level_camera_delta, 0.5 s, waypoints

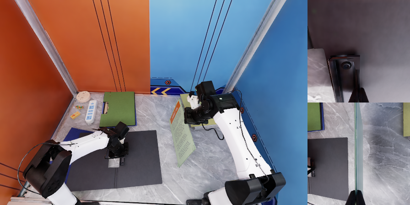R 162 568 381, -29 90 32, 96 27 9, 2. L -160 814 305, 19 98 0, 98 -19 9, 4. Camera 835, 1 76 65, 100 -1 0

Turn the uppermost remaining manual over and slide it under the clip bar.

R440500460499502560498 L508492504504501459496
